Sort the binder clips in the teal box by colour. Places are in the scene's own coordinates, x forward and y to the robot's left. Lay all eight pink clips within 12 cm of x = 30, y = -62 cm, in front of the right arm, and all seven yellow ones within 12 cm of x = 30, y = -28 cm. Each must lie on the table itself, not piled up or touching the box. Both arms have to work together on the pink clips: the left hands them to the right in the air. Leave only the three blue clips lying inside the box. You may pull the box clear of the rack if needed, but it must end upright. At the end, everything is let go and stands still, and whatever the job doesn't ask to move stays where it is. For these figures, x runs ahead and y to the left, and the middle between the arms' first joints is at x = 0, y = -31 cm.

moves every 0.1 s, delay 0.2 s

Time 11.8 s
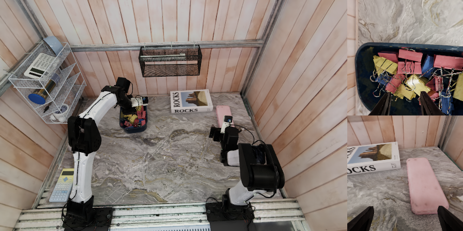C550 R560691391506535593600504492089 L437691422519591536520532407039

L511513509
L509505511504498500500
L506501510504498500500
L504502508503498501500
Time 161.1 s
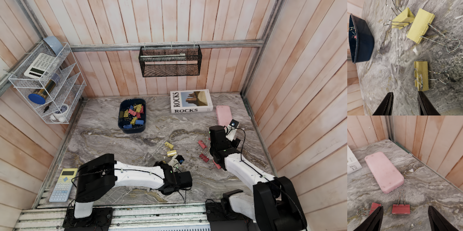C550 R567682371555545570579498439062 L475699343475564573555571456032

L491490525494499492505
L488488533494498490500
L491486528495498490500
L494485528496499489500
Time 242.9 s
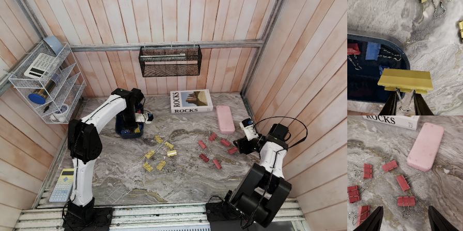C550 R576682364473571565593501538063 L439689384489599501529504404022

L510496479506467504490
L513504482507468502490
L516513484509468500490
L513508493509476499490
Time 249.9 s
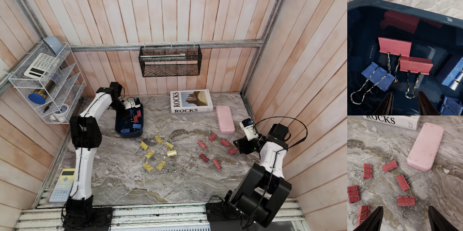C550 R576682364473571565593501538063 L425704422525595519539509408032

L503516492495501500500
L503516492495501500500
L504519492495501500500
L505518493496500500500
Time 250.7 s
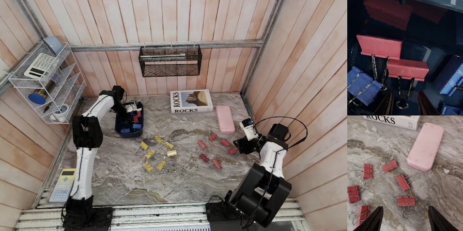C550 R576682364473571565593501538063 L427710419525596514538504408032

L503508503
L503508502
L503506502
L502503502
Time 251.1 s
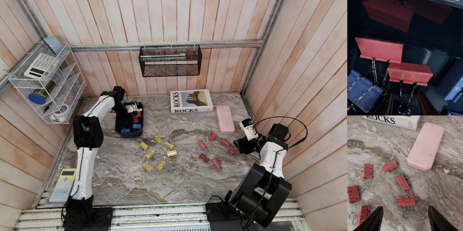C550 R576682364473571565593501538063 L427712420525596515538505408032

L501501501
L501501502
L501501501
L501501501
L501501501
hold
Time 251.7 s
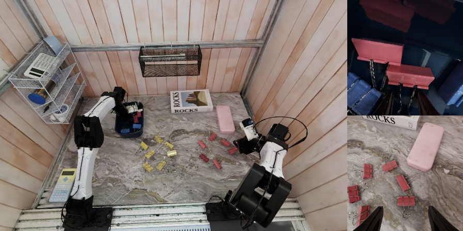C550 R576682364473571565593501538063 L428713420525596515538505408032

L501501501500500500477
L501501501500500500477
L500501501500500500488
L499501501500500500488
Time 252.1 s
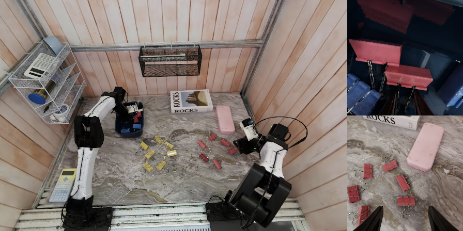C550 R576682364473571565593501538063 L428713420525596515539504408022

L499501501500500500488
L499490499
L498479497
L496463490
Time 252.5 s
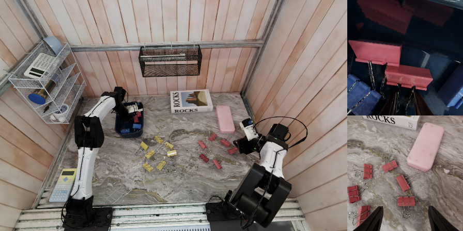C550 R576682364473571565593501538063 L428713420526595515539504408021

L493449483
L491437476
L489422473
L491432480504500500490
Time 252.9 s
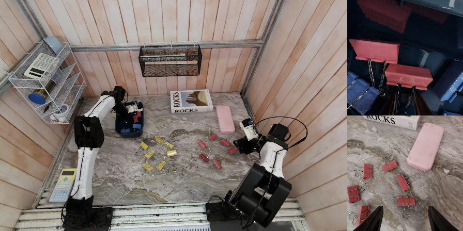C550 R576682364473571565593501538063 L428710418525596513539502408021

L493452486503501500490
L494474489
L494484491
L494484493
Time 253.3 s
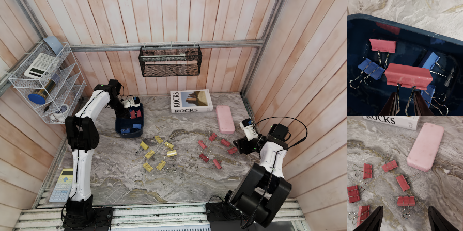C550 R576682364473571565593501538063 L427695414526595515539504408021

L495484494
L495484496
L496484498
L497486499
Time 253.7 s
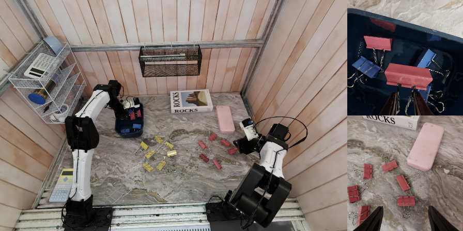C550 R576682364473571565593501538063 L427695413525596513538502408021

L499493499
hold
L501503500
L501503500
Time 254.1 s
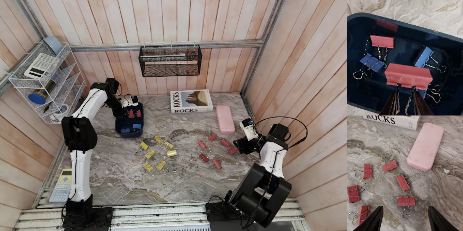C550 R576682364473571565593501538063 L426691412525596515538504408021

L501502501
L501502501
L501502501
L501502501
L501502501
L501502501
L500502501
L500502501
L500502501
L500502501
hold
L500502501
R486497504500495503518 L510498495499500493490
R471493508501491507518 L520494490498500485490
R472493508501491507510 L520494490498500485490
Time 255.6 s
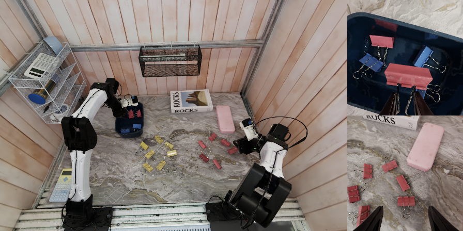C550 R576682364473571565593501538067 L426691412526596515538504407021

R466490510502490510500 L523486488499499483490
R463488512502489512500 L526475490502499480490
R464489512502489512500 L525473490502499481490
R461487512502488513500 L528472490503499480490
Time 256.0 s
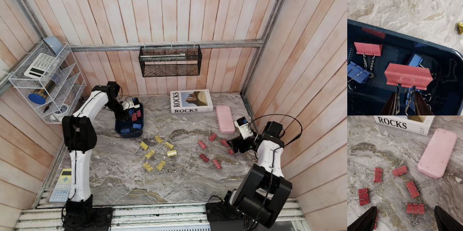C550 R568681366463568563589505546080 L431694408537592509538494408021

R460486513503488513500 L530474490502499478490
R462486513503489512500 L527478489501499480490
R461485514503489512500 L528476490501499479490
R461484515504488513500 L530475489501500478490
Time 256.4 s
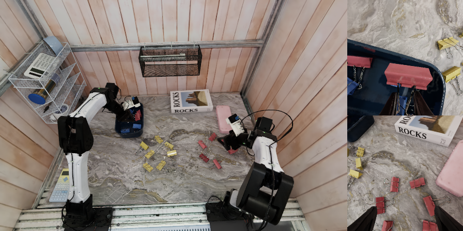C550 R556679369448563558581514557080 L437690405553585509538486408021

R464484515504489512500 L528474489501500479490
R463484515504488513500 L530473489502500478490
R461483516504488513500 L532472488502500477490
R464483515504489512500 L529473489502500479490
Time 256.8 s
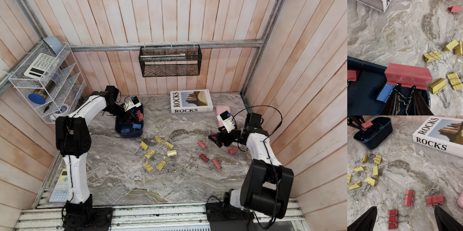C550 R544677371435556551571522567080 L444688401567574508536478409021

R462483515505488512500 L530472489502501478490
R460482516505488513500 L531471489502501477490
R463483515505489512500 L528472489502501478490
R462482515505488513500 L529471489502501477490
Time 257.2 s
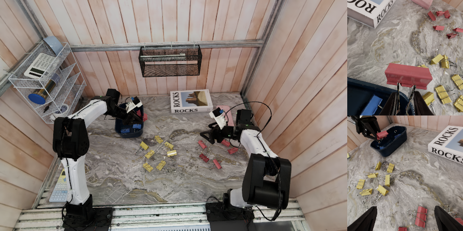C550 R532674374423547544560528575080 L451686398579561508532470410021

R461481516505487513500 L530469489503501476490
R464481516505488512500 L527470490503501478490
R461481515505488513500 L528468490503501478490
R460481515505487513500 L528466490504501476490
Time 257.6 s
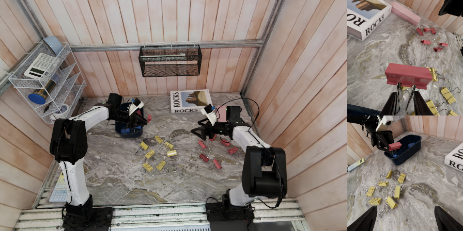C550 R520672378414537534547532582080 L459684394589546507527461412021

R463482514505488512500 L525467490504501478490
R462481515505488512500 L526466491505501478490
R464481513505488512500 L525463493506501478490
R464481513505488512500 L523463492507501479490
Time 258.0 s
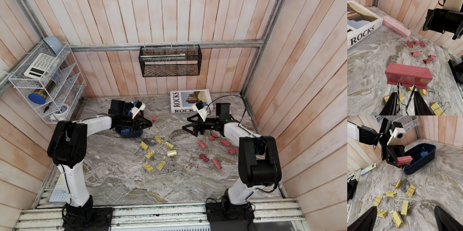C550 R508669381407527524533536588080 L466682390595529507521453414021

R475485510505491509500 L516465494508501483490
R479486508505493508500 L513468495508501485490
R481486508505494507500 L511476495506500487490
R480487508504493506500 L511485493504500489490
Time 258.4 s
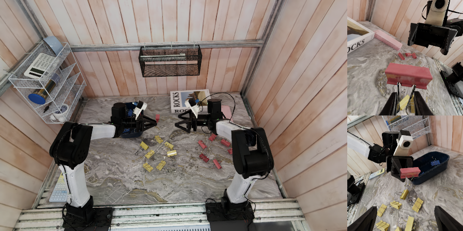C550 R499667384403517515520537591080 L473676388599513508513451414021

R482489507504494506500 L510491492502500491490
R485491506503495505500 L508493494502500492490
R487493505503496504500 L506492496503499493490
R487493505503496504500 L505494497503498494490
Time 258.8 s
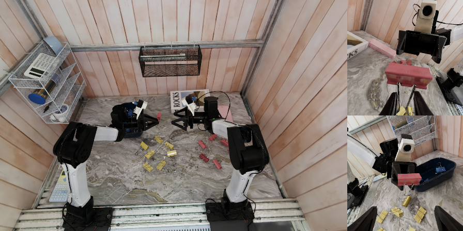C550 R494664386401511510513536592080 L476672386600503507507451413021

R487493505503496504500 L505495496502498494490
R487494505503496503500 L506496495502498494490
R490495504503497502500 L504498497501498495490
R493496504503498502500 L502499498502497497490
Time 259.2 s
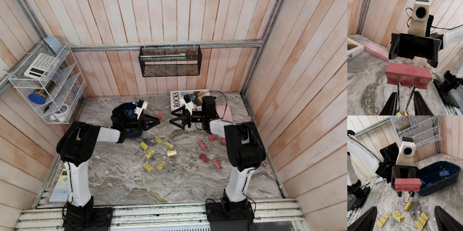C550 R491663386401508506509536593080 L478670385600498505504451413021

R495497503 L500499500502497497490
R496499503 L500499500502497498490
R496500503 L500500500502497498490
R496501502 L500501500501497499490
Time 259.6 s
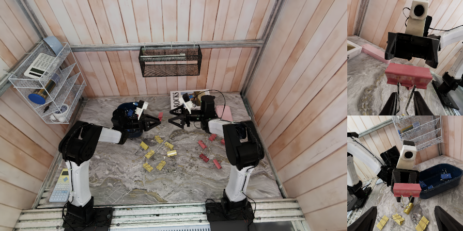C550 R490662387400506505507535593080 L479670385600496505502451413021

R496501502
R497499501
R499498501
hold
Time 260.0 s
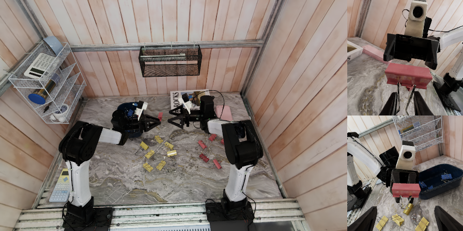C550 R489662387400506504506535594080 L478670384600495507503452413021

hold
hold
hold
R490501501
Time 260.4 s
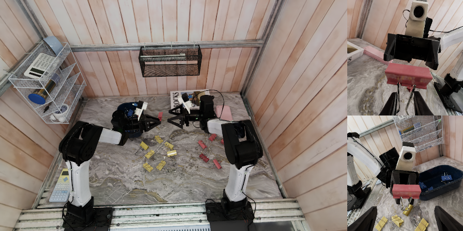C550 R489662387400506504506534594080 L479670385600494508504452412021

R481502501
R477502502
R479502503
R485501505
R488501506500503500500
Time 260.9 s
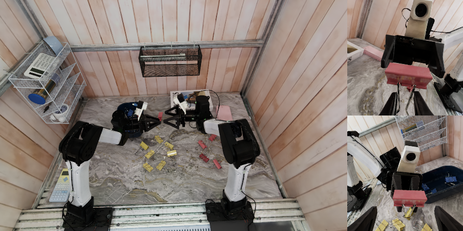C550 R483662386400506502504534594080 L479670385600494508504452412021

R490501505
R490502505
R491501504
R491501504
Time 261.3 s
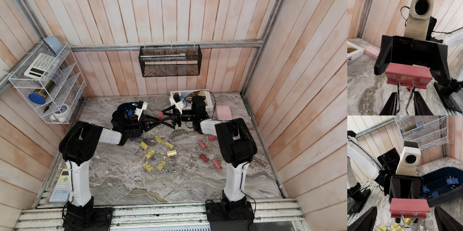C550 R479663387400506502504534594080 L479670385600494508504452412021

R492501504
R494501503
R497501503
R499501503
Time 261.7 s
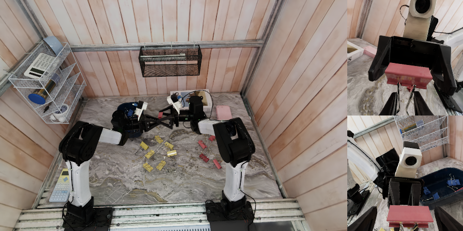C550 R477663387400506503504534594080 L479670385600494508504452412021

R500501503
R500501503
R500501502
R500501502500501499463
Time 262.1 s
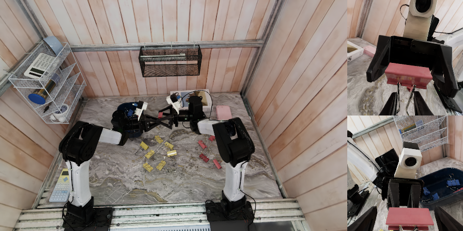C550 R476663387400506503505534594080 L479670385600495508504452413021

R500500501500500499463
R500500500500500500480
R500500499500500500494
R500501499500500500494
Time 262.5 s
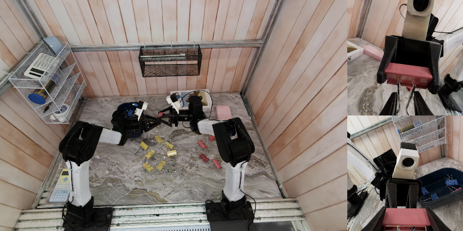C550 R476663388400506505506534594050 L479670384600495507504452412021

R500501499500500500494
R500500499500500500504
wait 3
L500500501500500500515
L500500500500500500515
L487501502500500500512
L474503503
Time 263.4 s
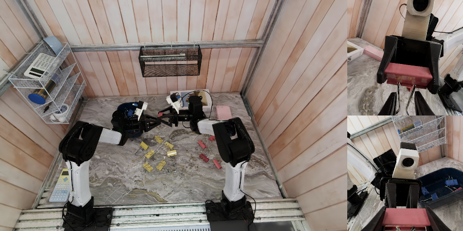C550 R476663388400506505506534594050 L479670384600495507504452412029

R513497498500499497500 L466506507502500505500
R527494497501498493500 L463506512504499508500
R538498490502497488500 L469505513506500512500
R544498484505495484500 L476499513508501513500
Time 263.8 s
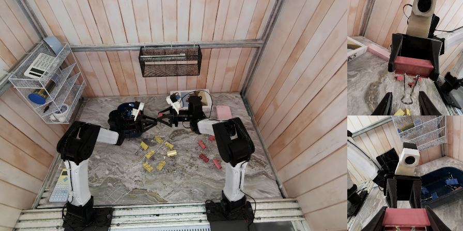C550 R477665387400508504507535593050 L472673386600497509507451413035

R538500479505494485500 L482494511509501512500
R536510472502492483500 L481499512507501513528
R538519467500492482500 L479505512505501514528
R537517469499493483500 L479505511504500513514
